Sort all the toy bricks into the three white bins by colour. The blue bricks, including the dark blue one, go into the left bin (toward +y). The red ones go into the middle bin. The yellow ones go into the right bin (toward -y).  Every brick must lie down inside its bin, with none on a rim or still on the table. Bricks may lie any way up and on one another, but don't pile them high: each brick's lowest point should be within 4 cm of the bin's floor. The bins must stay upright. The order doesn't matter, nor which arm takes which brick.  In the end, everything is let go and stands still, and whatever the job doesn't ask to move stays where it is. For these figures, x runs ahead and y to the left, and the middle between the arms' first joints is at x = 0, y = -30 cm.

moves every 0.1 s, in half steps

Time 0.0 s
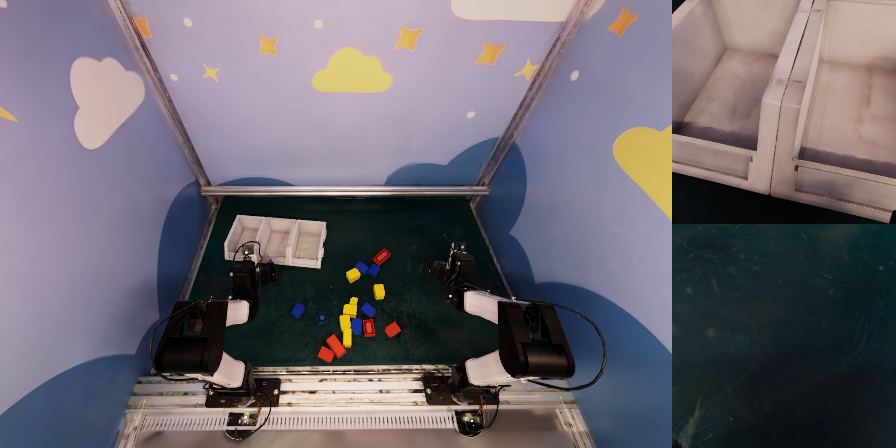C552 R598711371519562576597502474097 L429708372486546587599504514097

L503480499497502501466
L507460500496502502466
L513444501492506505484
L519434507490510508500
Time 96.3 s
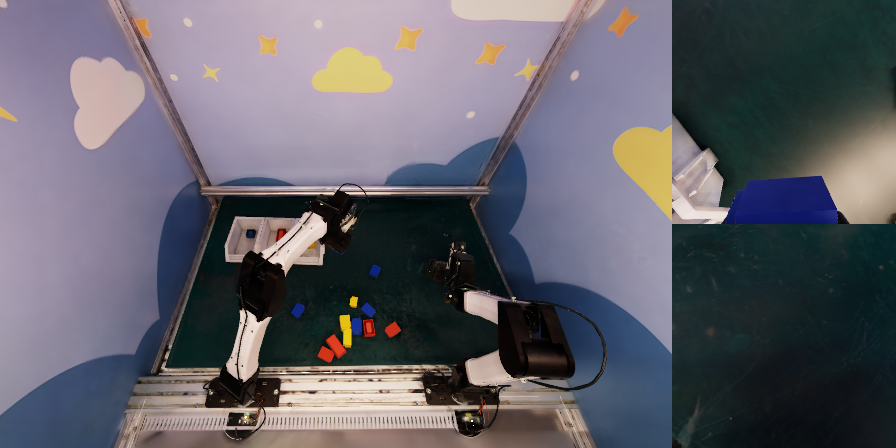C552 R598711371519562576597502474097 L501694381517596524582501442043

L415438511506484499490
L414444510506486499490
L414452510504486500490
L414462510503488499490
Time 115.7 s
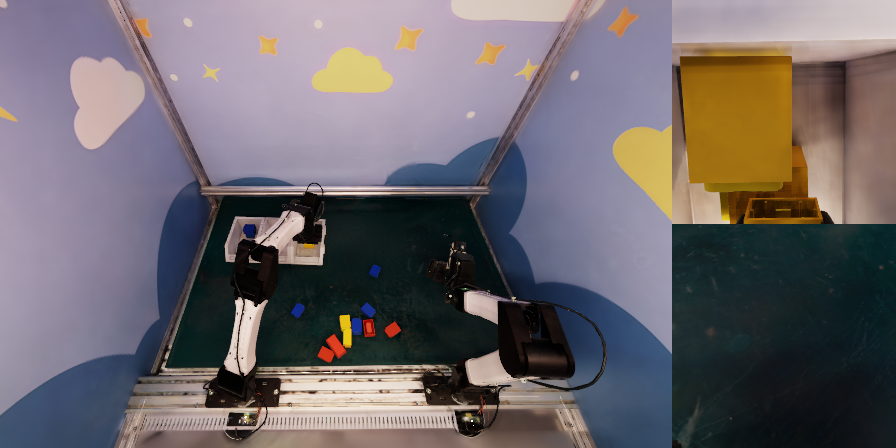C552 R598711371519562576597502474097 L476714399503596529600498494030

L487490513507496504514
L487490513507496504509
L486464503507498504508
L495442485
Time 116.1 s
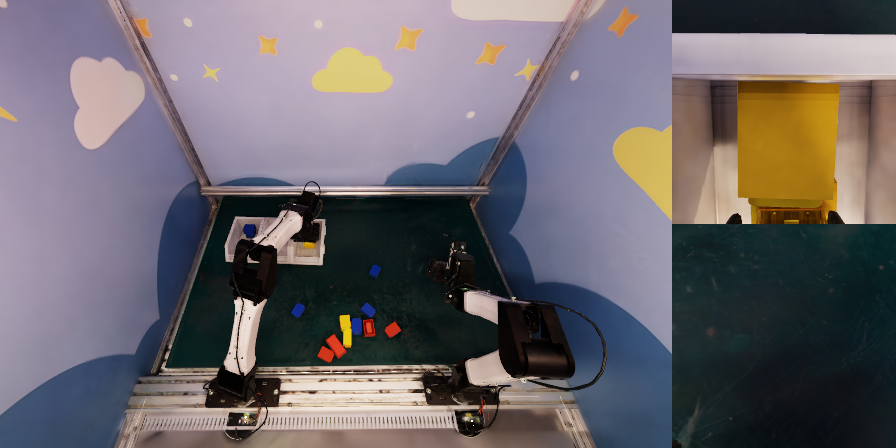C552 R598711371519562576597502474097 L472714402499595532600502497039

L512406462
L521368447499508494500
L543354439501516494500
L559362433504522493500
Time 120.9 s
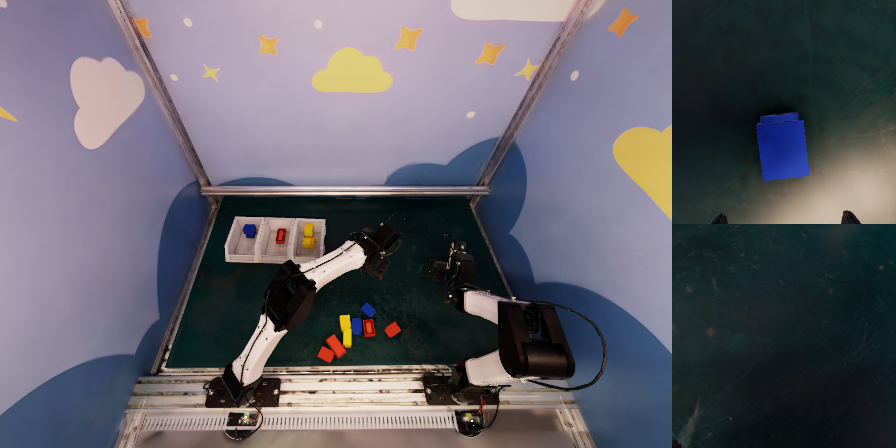C552 R598711371519562576597502474097 L534710367519593531585500448052

L513554517502478501500
L509538520503484499500
L507524523507488497500
L510514525508490495500
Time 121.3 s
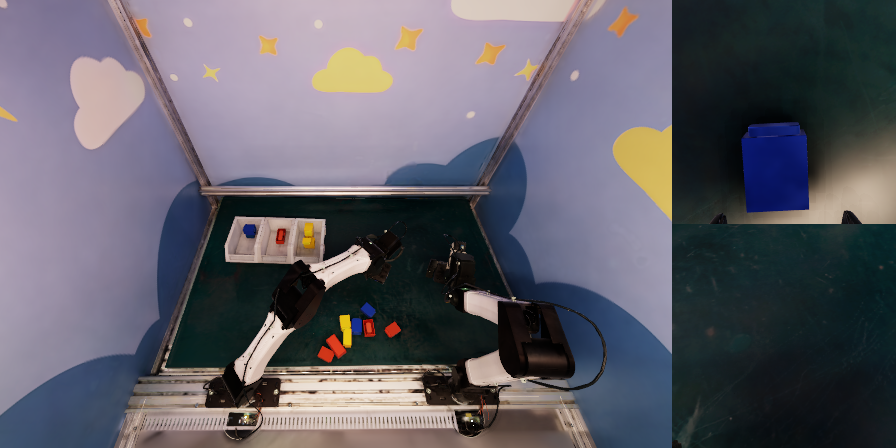C552 R598711371519562576597502474097 L535718367515594530588501452053

L510512525508492495500
L510514522507494497500
L507516519507496497500
L506514518507496497500
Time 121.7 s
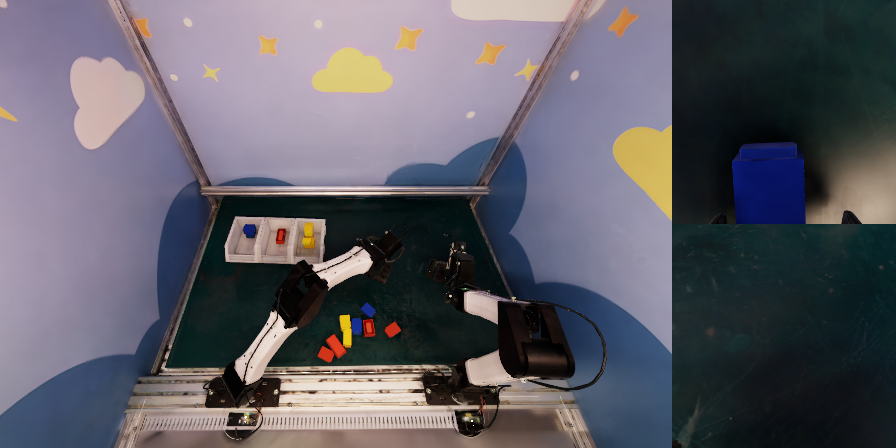C552 R598711371519562576597502474097 L536721368516594531588500453053

L506512518506496499500
L503516518506496499500
L499514516504496500500
L499506513504496500500
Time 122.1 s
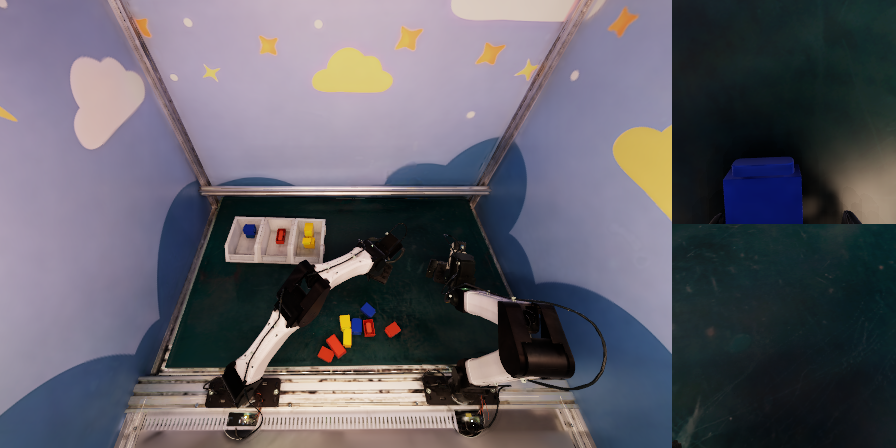C552 R598711371519562576597502474097 L537723369516594531588500453053

L499500513506496499500
L499498513506496499500
L499498513506496499500
L497498512506496499500
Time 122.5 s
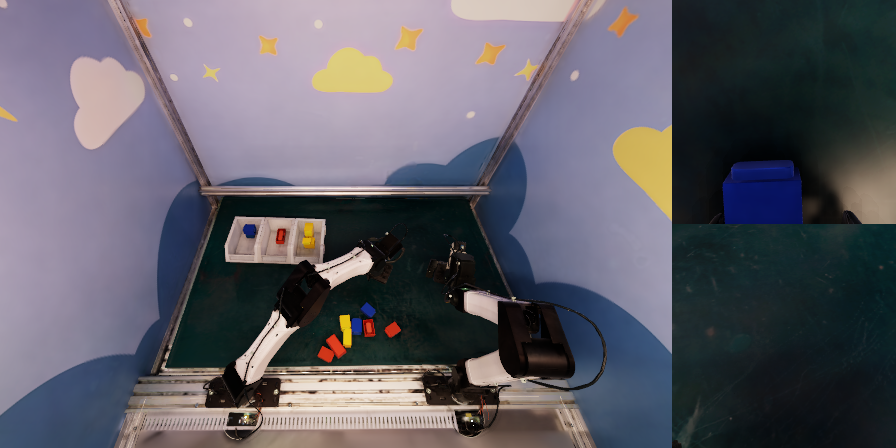C552 R598711371519562576597502474097 L537723370517593531588500453053

L497498512
L497500508
L495502504
L494502501
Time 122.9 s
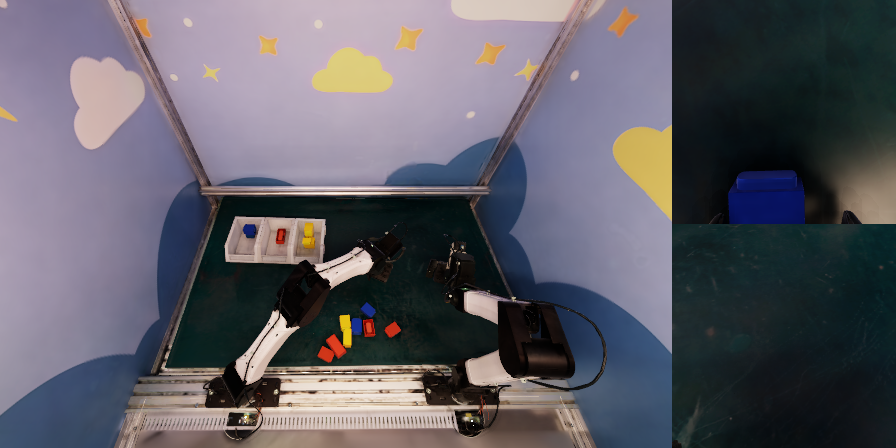C552 R598711371519562576597502474097 L538723371517593534589500454053

L496504500
L495504497
L495504497
L497502498
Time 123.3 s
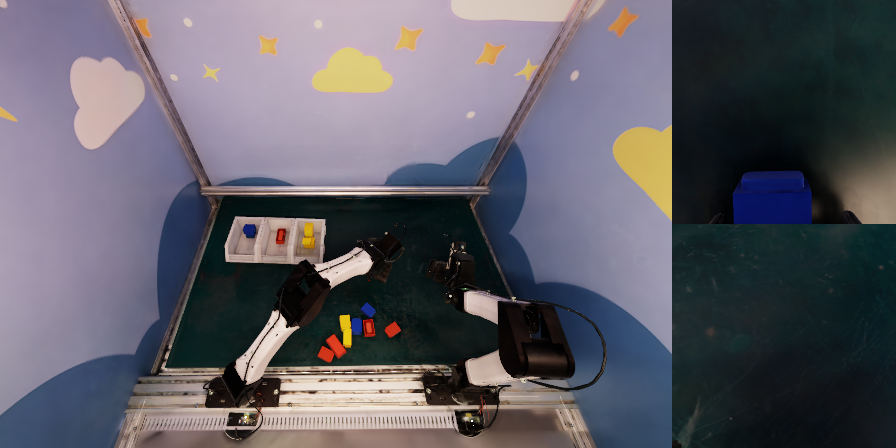C552 R598711371519562576597502474097 L537724371516593533589501455053

hold
hold
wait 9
L501498498500500500460
L501498498500500500460
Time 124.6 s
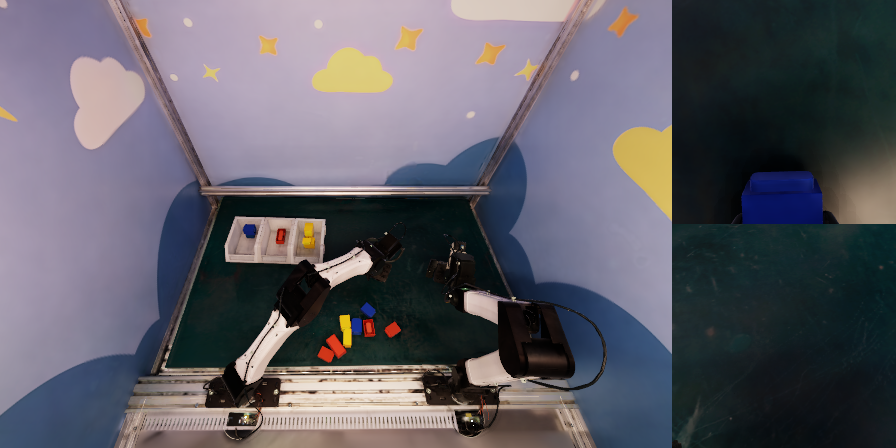C552 R598711371519562576597502474097 L537724371516593533589501455032

L501498498500500500466
L503498499500500500470
L503496499500500500470
L503496499500500500470
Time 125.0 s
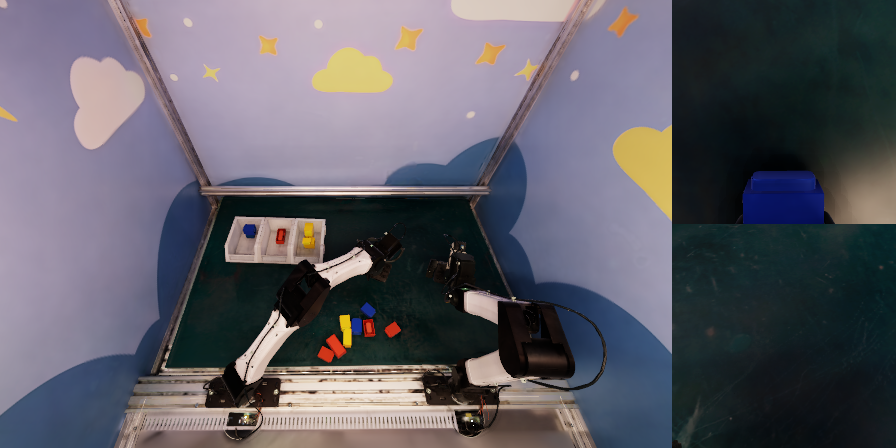C552 R598711371519562576597502474097 L537723371516593533589501455031

L483466497
L463436491500496500490
L438404490498492499490
L421374491499490497490
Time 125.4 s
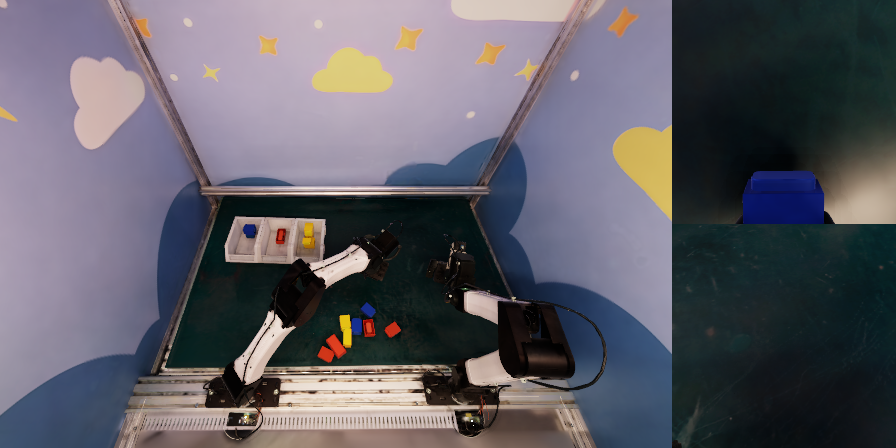C552 R598711371519562576597502474097 L531717370514594532590501457031

L415374496500490496490
L412396494498490499490
L414432491494492501490
L416454487492494505490
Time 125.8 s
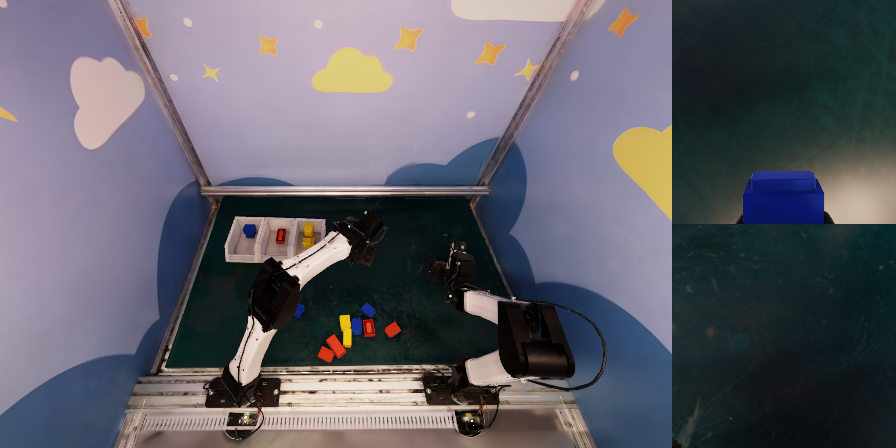C552 R598711371519562576597502474097 L519700372514592535593500464031

L418464489492496505490
L418460491493498503490
L418458496496498500490
L418458498497498501490
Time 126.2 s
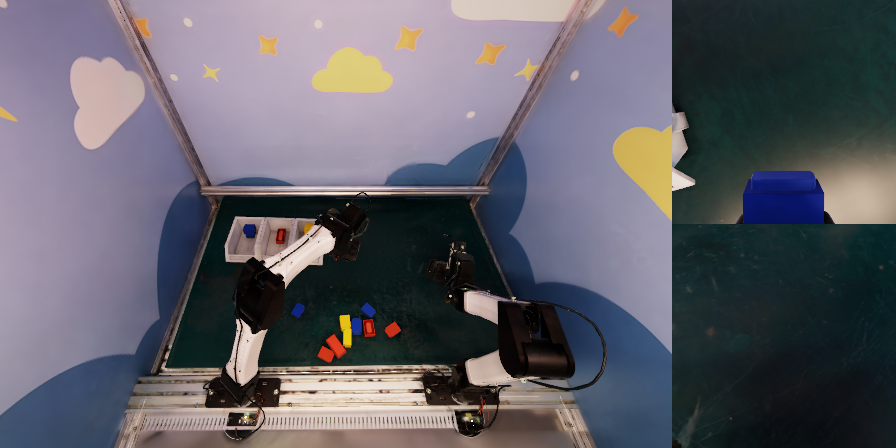C552 R598711371519562576597502474097 L506694374511594534595500469031

L417464500
L419470501497500501490
L419476501496500500490
L418480503496500500490
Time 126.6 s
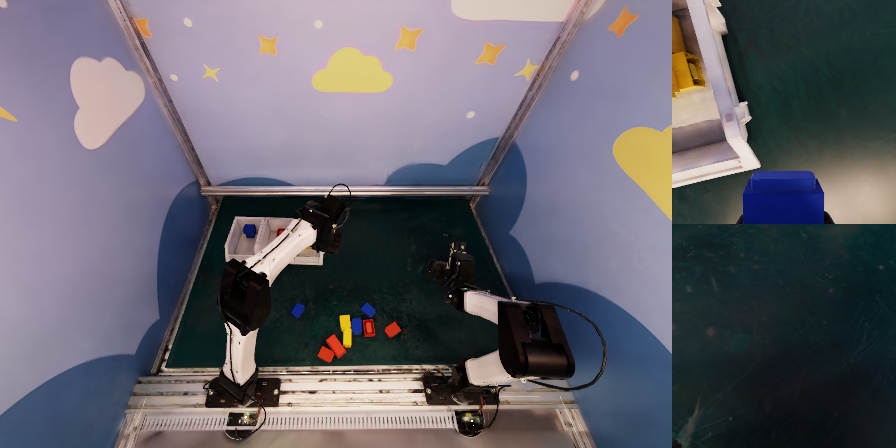C552 R598711371519562576597502474097 L492690377509594533596500473031

L420482504497500498490
L420486504498500499490
L421486505498500499490
L422488508
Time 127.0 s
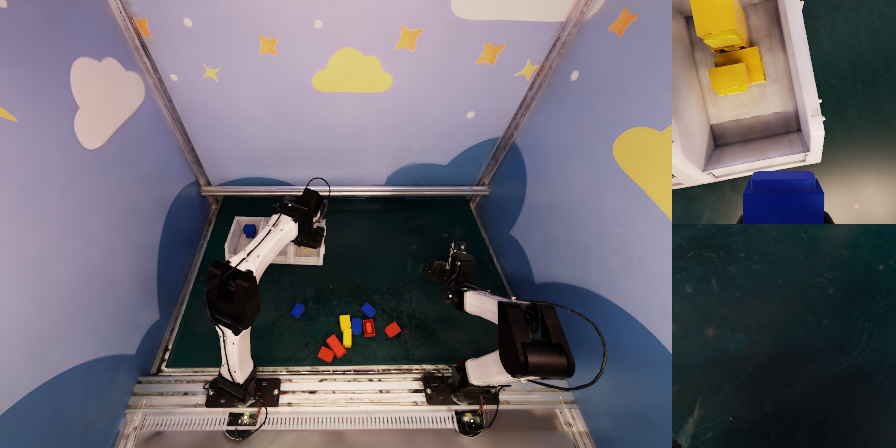C552 R598711371519562576597502474097 L478688380507594533598501478031

L424492509498502499490
L424494509498502499490
L425496510498502499490
L425496510498502499490
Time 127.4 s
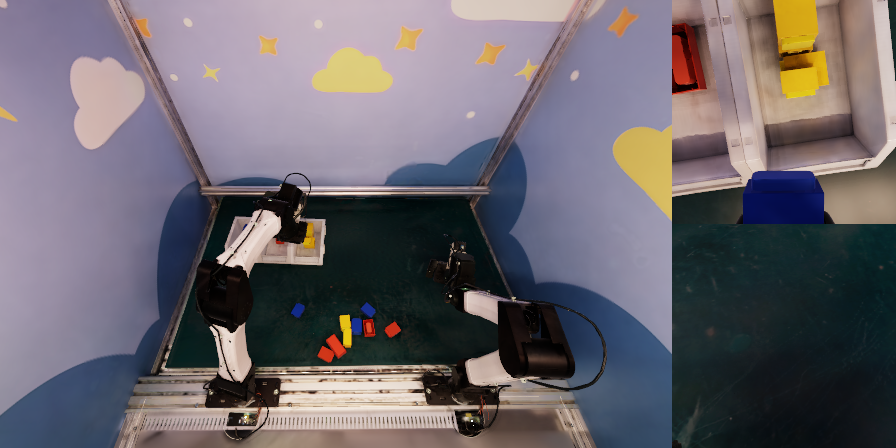C552 R598711371519562576597502474097 L464688384505594533598501482031

L427498511498502499490
L428498514499502497490
L428498517499502497490
L431498520499502497490
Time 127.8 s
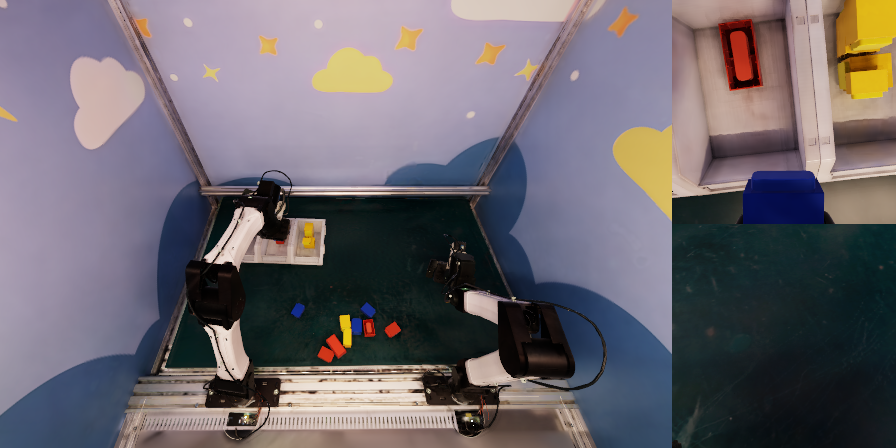C552 R598711371519562576597502474097 L449687387504594533599501486031

L430502525499502497490
L432510526498502499490
L430520525496502500490
L431520523494500499490
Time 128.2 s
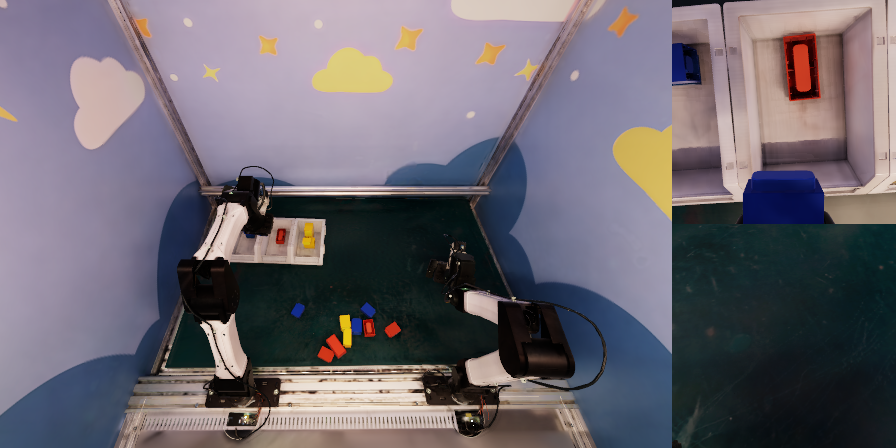C552 R598711371519562576597502474097 L436687391502594533600502490031

L430516525
L430514525497500498490
L430516525
L431522523495500497490
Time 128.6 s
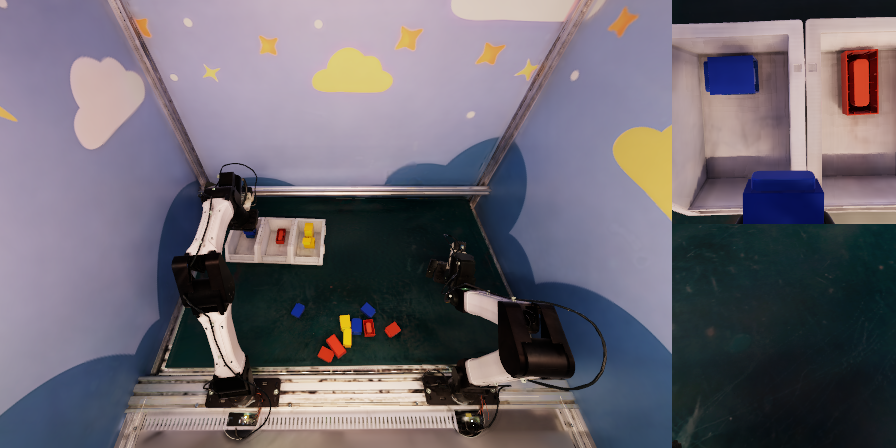C552 R598711371519562576597502474097 L422687395500594533600502494031

L435534525495502497490
L439544523496500495490
L460564519496502495490
L477578518496504495490
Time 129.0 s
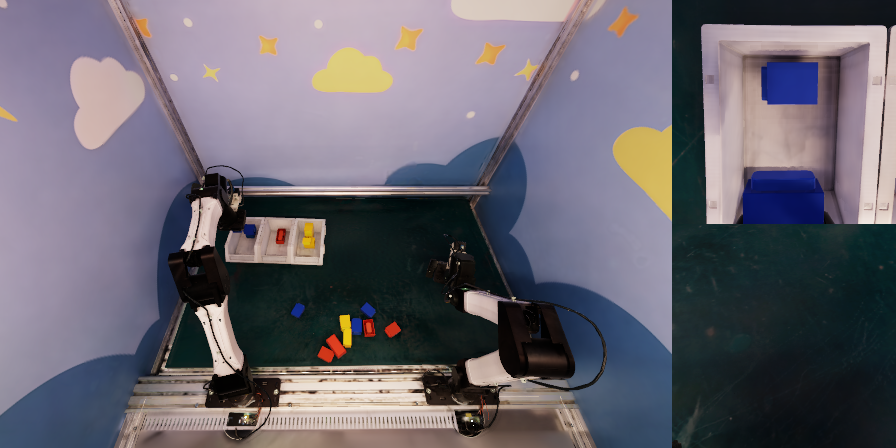C552 R598711371519562576597502474097 L411692398499595531600502498031

L498588522500506496490
L511602521500506496490
L511580516500506496490
L513574520502506497490
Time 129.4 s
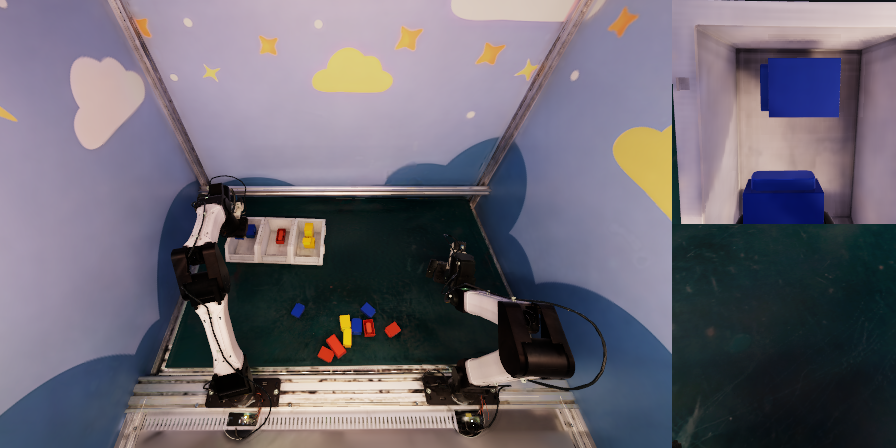C552 R598711371519562576597502474097 L411704399500596529600501498031

L515564521506506499490
L517568518504504498490
L513558513
L515552514
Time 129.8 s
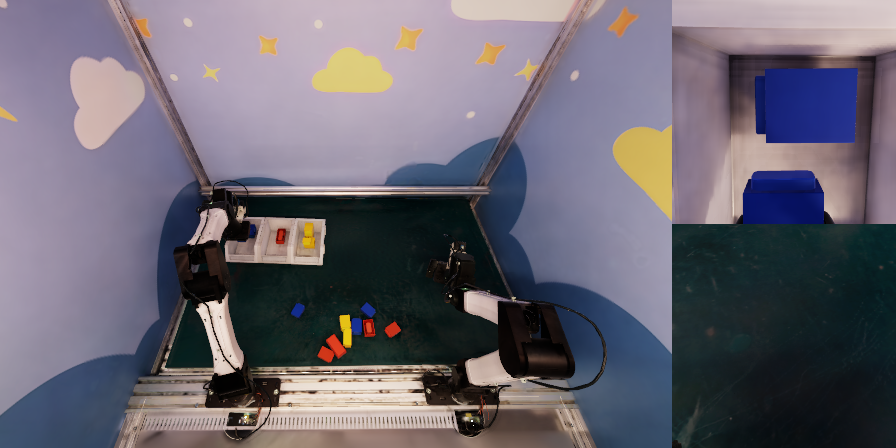C552 R598711371519562576597502474097 L411710401499595531600502497031

L514548511
L515548507
L516550505
L515550502
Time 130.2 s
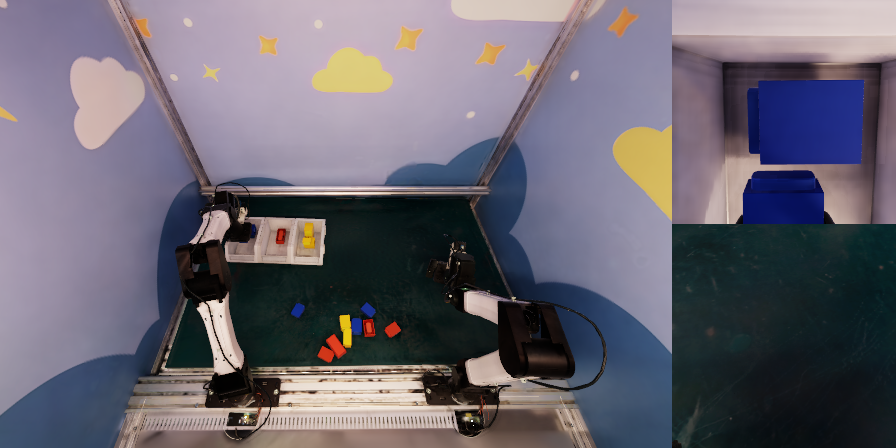C552 R598711371519562576597502474097 L411713402499595532600502497031

L515548502
L515546502
L515546502
L513540501
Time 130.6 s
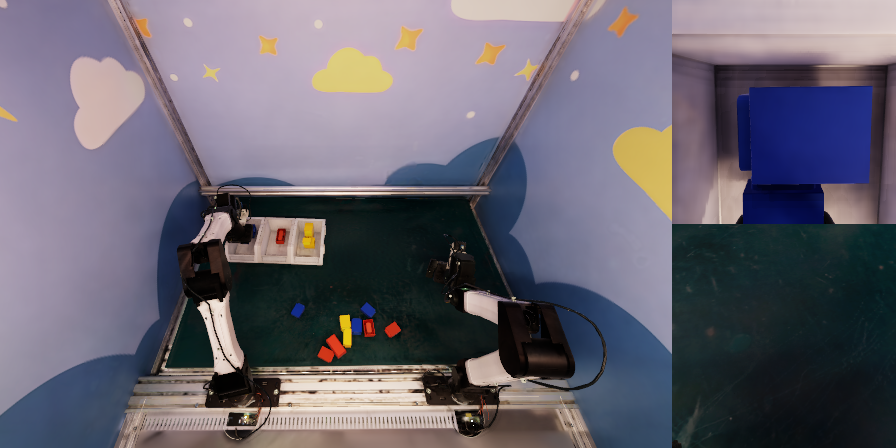C552 R598711371519562576597502474097 L411716402499595532600502497031

L513534499
L513530499
L513528499
L514530497
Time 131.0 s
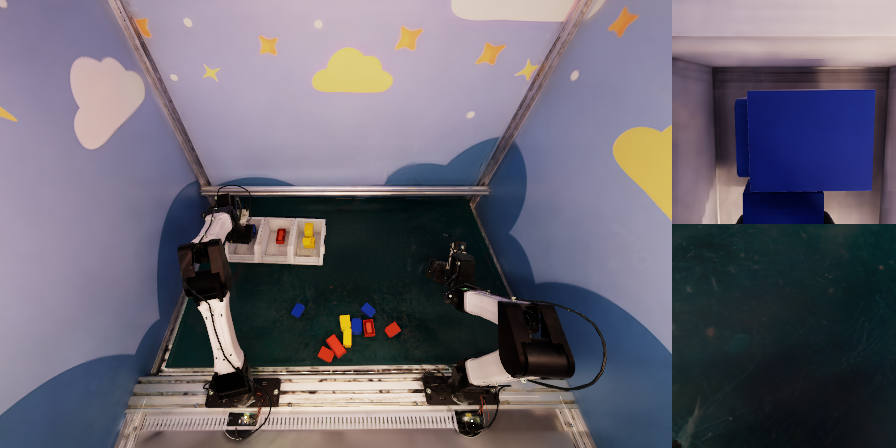C552 R598711371519562576597502474097 L411717402499594533600502497031

L514530497
L512526496
L508516498
L504504500
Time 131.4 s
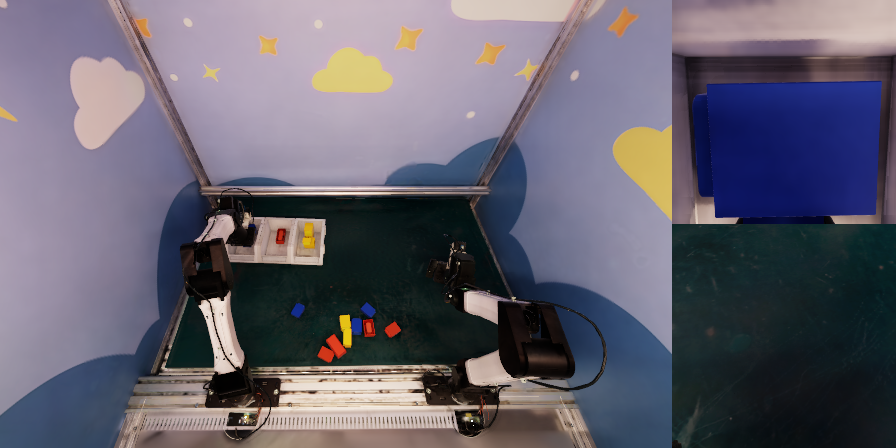C552 R598711371519562576597502474097 L413721402500595531600501496031

hold
hold
hold
hold
L498496499500500500514
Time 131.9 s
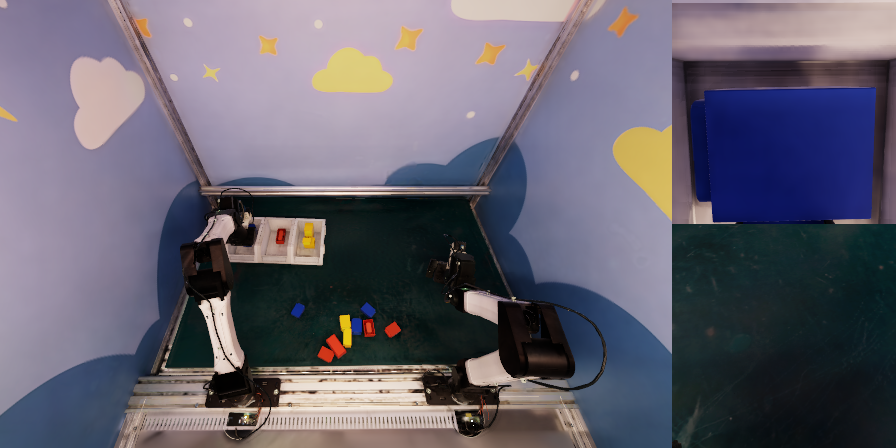C552 R598711371519562576597502474097 L413720402501595531600500496031

L498496499500500500509
L499470490500500500508
L498444480
L498404466
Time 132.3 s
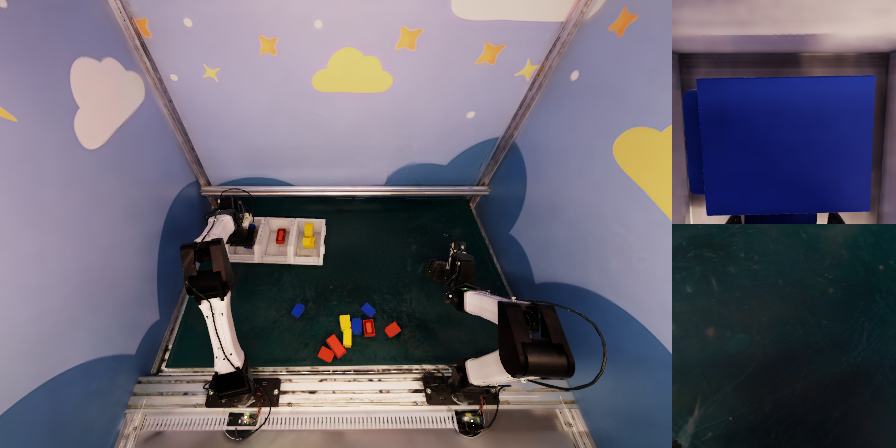C552 R598711371519562576597502474097 L413720401502596529600500496040

L499362457
L504334448506504501500
L502364463506504501500
L503374457503504502500
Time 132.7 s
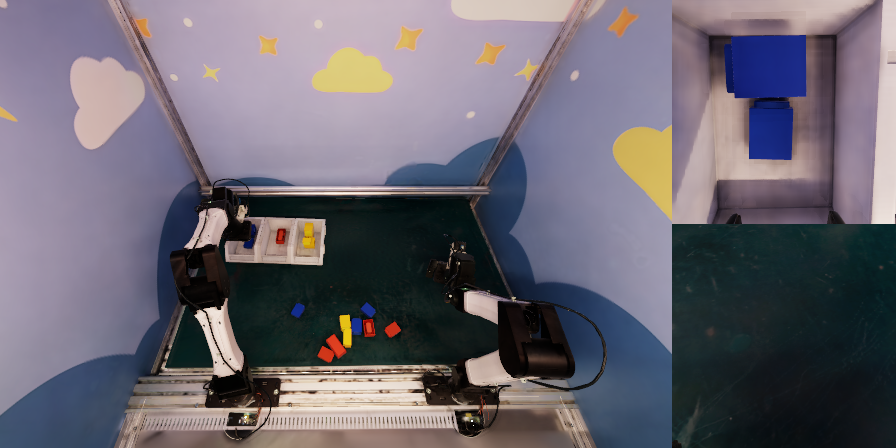C552 R598711371519562576597502474097 L415702395502595531600500496040

L513410445499508502500
L525426426496510502500
L539440418499512502500
L548454416501514503500
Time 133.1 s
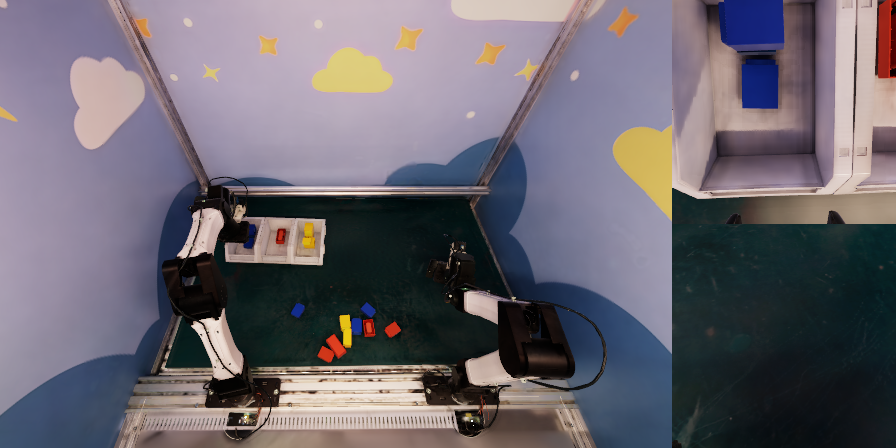C552 R598711371519562576597502474097 L418694386502596529600499494040

L555472423501516503500
L555484431501516503500
L553490439505514503500
L550492442507514504500
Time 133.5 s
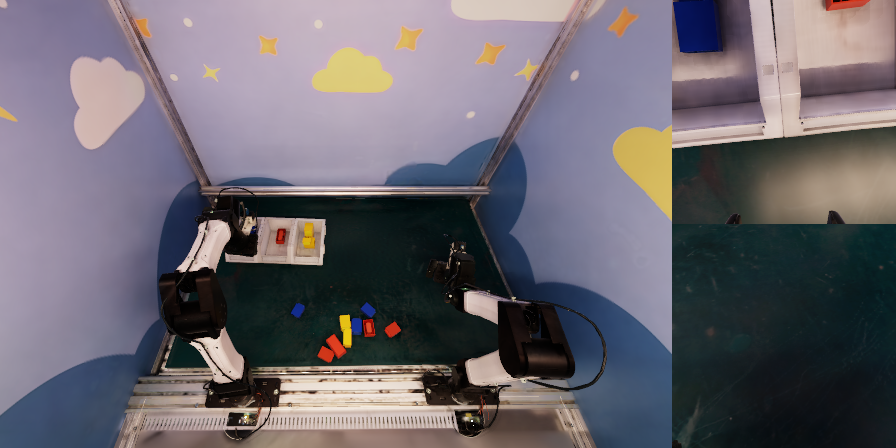C552 R598711371519562576597502474097 L428695373505597525599499486040

L548492445508512503500
L548494450510512504500
L546496449510510504500
L547500447508508503500
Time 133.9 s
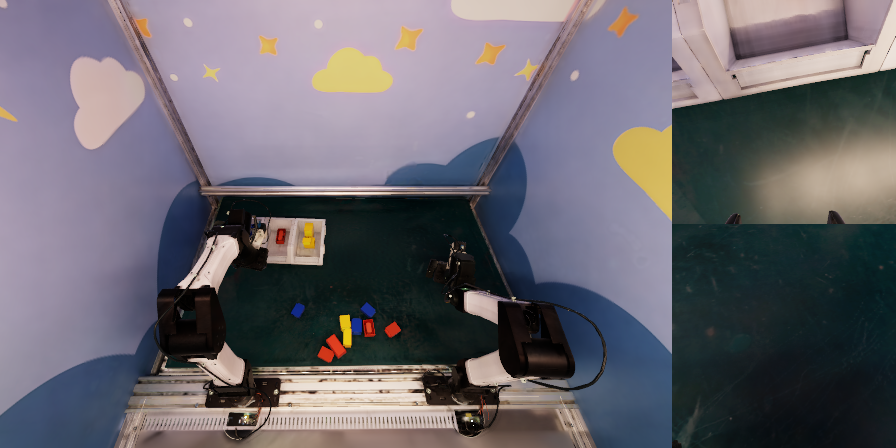C552 R598711371519562576597502474097 L437698362507597524598498478040

L546500449507508504500
L545500450507506504500
L543502449507506504500
L542504448507506504500
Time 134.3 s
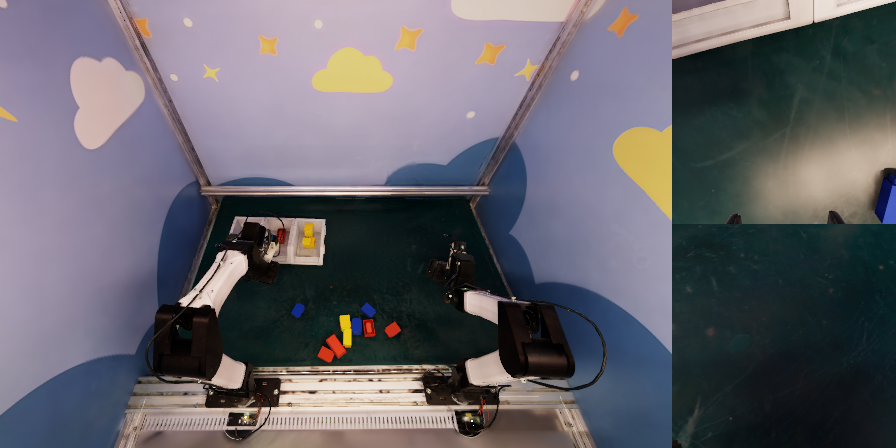C552 R598711371519562576597502474097 L446701352509597524596498471040

L543504447507506504500
L542506448505506503500
L542506448505504503500
L542508448505504503500
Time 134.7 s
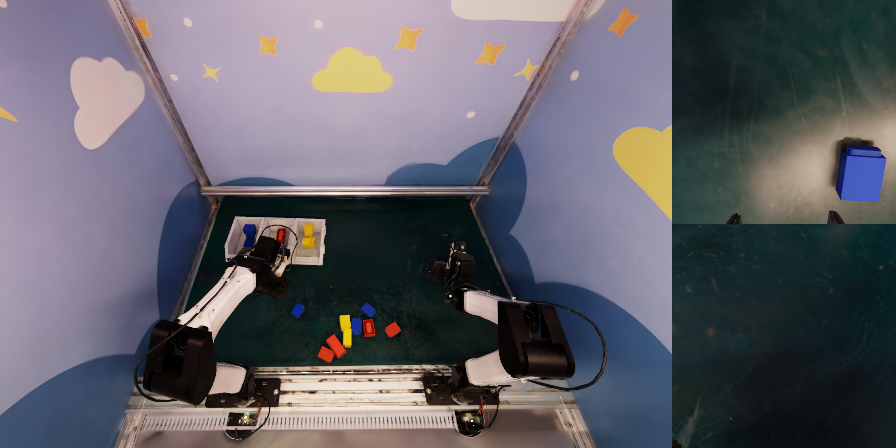C552 R598711371519562576597502474097 L455704342510597522594498465040

L540506452505502503500
L533504459506502501500
L524502470506498501500
L510498485508496503500
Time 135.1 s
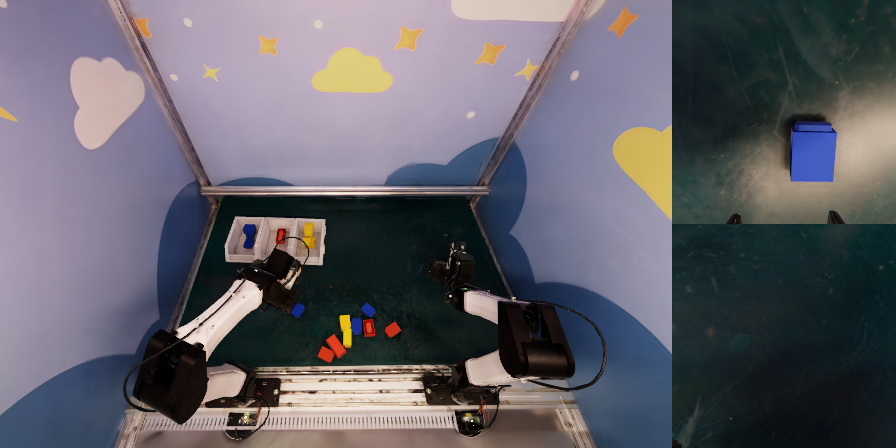C552 R598711371519562576597502474097 L462706334512597522592498461040

L507498488507496504500
L506496490507498504500
L507498488505498503500
L505498489
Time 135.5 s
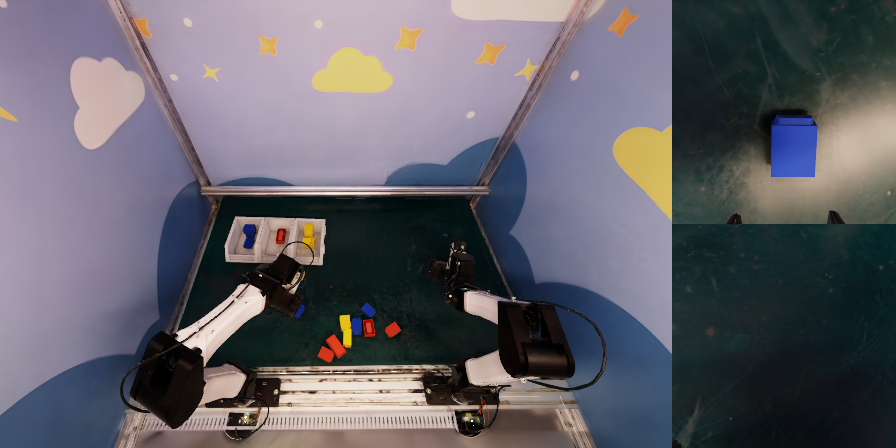C552 R598711371519562576597502474097 L465707332512597522592498460040

L503496492505498503500
L503496492505500503500
L503496492506500501500
L503496492506498501500
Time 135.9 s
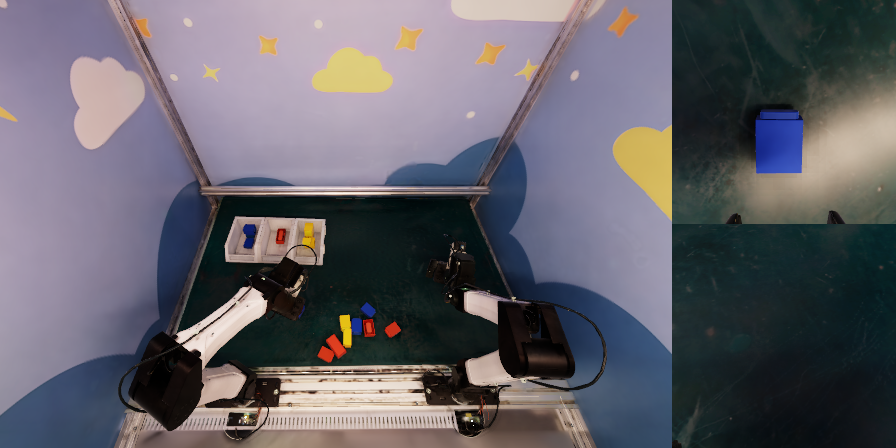C552 R598711371519562576597502474097 L467708330512597521591498459040

L498494496505498503500
L496492502505498503500
L492492505507498504500
L492492505507498504500
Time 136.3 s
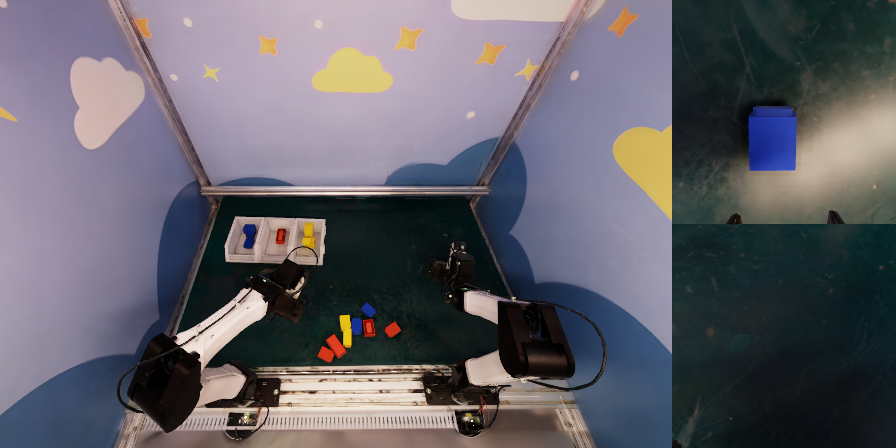C552 R598711371519562576597502474097 L467708329512597521591498459040

L492492505505498503500
L492492505505498503500
L493494503
L496496502
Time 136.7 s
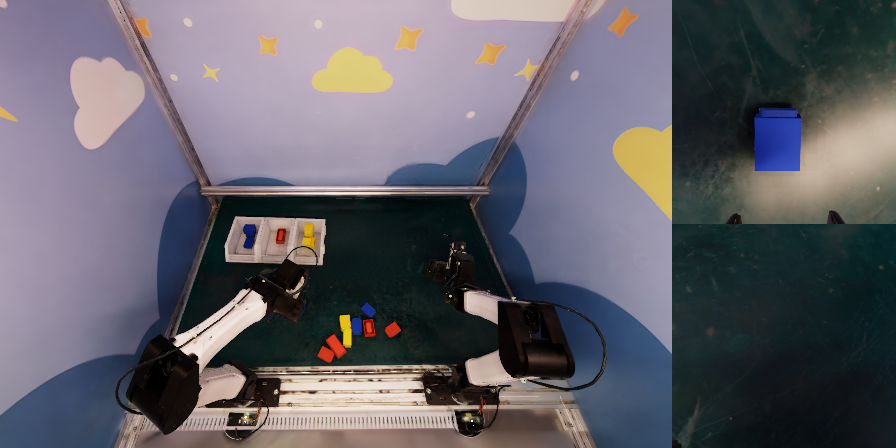C552 R598711371519562576597502474097 L467707329511597524591499460040

hold
hold
hold
hold
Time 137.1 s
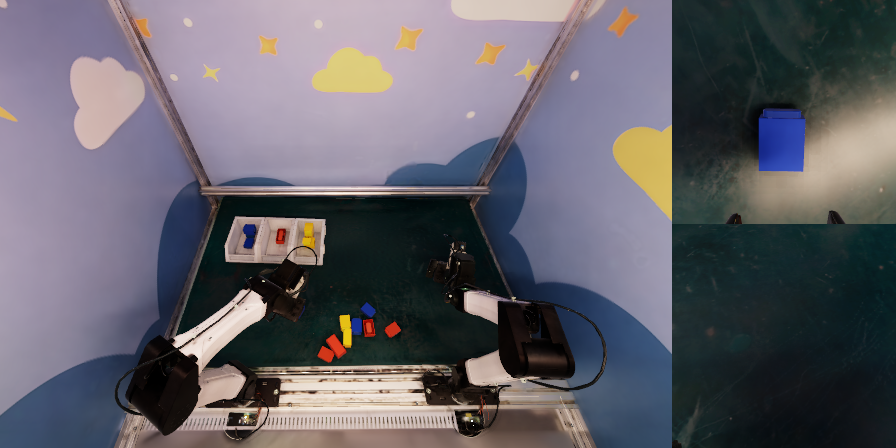C552 R598711371519562576597502474097 L466707330510596524592500460040

L502522504500502500514
L503544511500506500514
L503542511500506500507
L507546516
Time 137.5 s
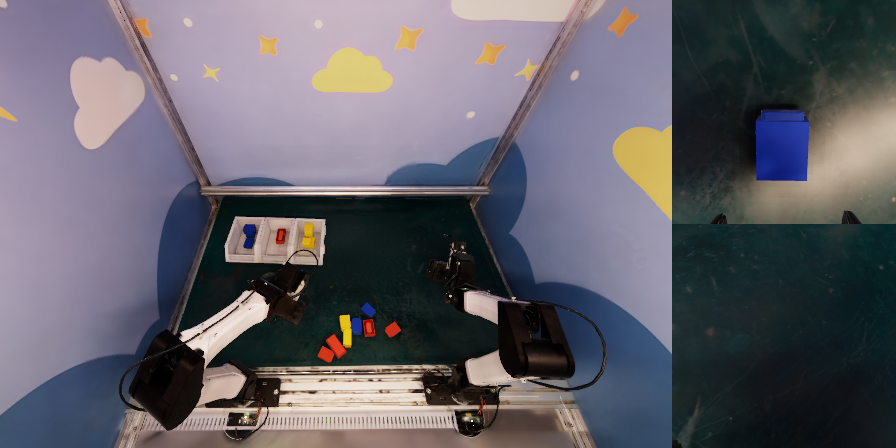C552 R598711371519562576597502474097 L466712329510597523591501459053

L512540519502506497500
L512540519
L509536515
L508530517
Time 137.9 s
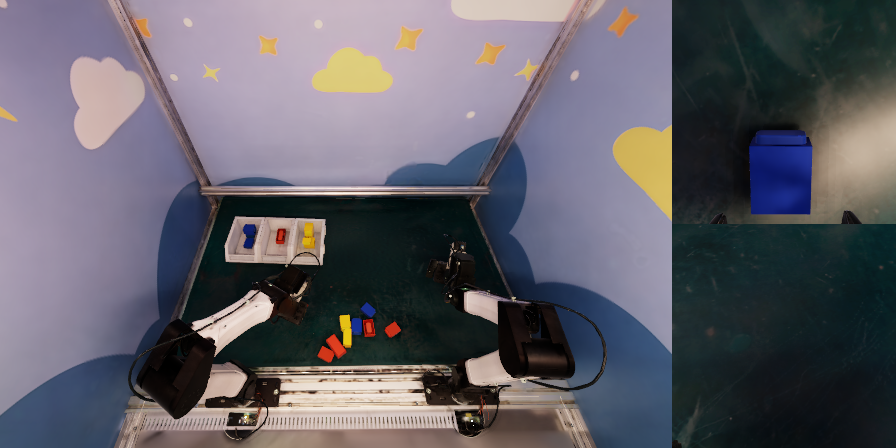C552 R598711371519562576597502474097 L467717331510597524591501458053

L508528514
L506526513
L505524510
L505524510
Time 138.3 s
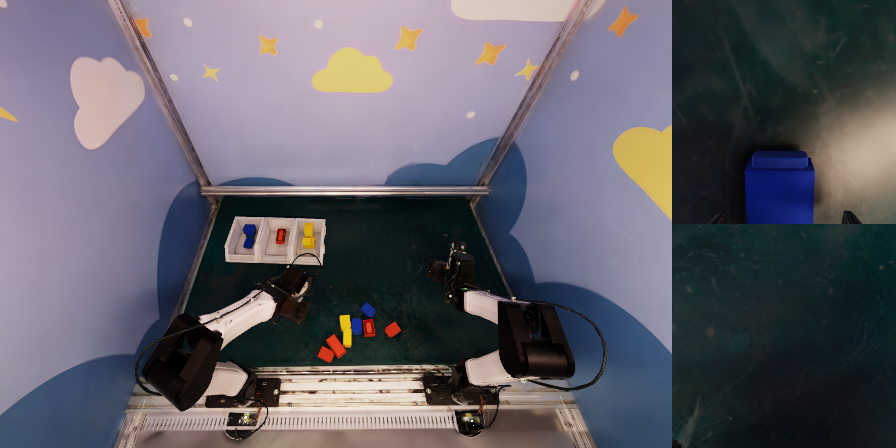C552 R598711371519562576597502474097 L468720333510596524591501458053

L504524509
L503522507
L501516506
L501512503
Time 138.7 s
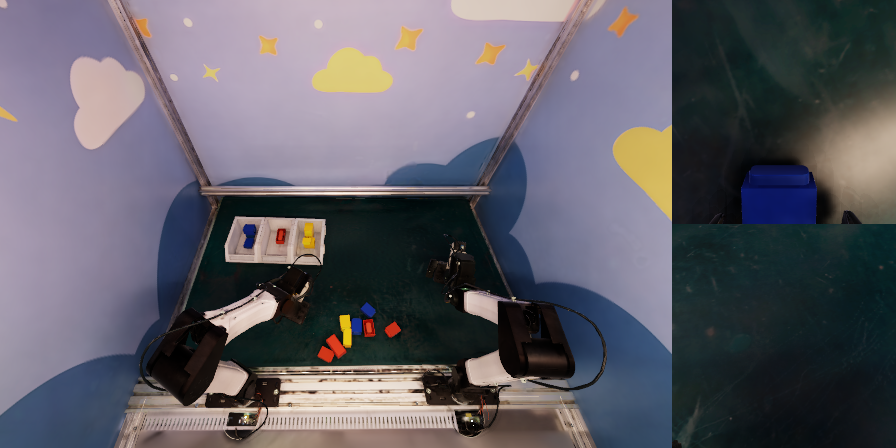C552 R598711371519562576597502474097 L468722333511596525591501458053

L499510502
L498510499
L498510499
L500508500
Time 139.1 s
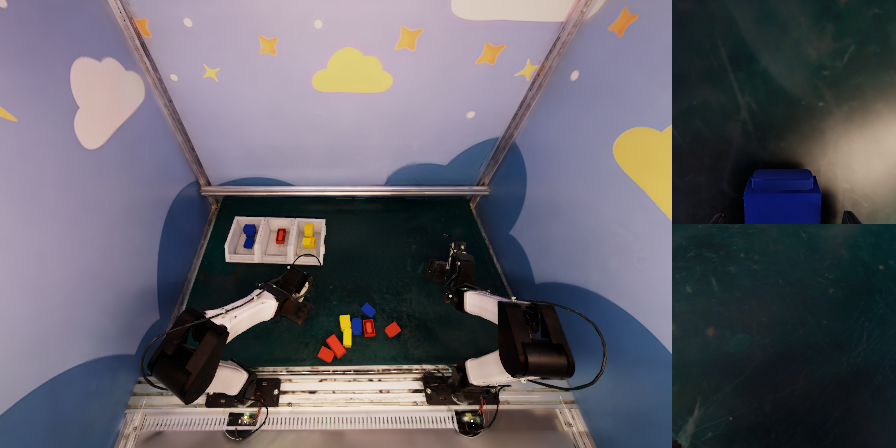C552 R598711371519562576597502474097 L468723334510596525591501458053

L501506498
hold
hold
hold
